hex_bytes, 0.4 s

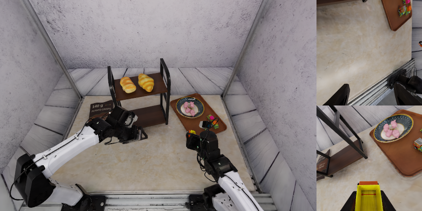R 162 690 402, -24 50 83, 89 46 -2, 29. L -97 683 386, 59 78 19, 80 -58 -13, 66. Camera 886, -1 75 66, 100 1 0

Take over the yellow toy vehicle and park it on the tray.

90B9D392573555E597CB76A45D269599A909B1A3C1
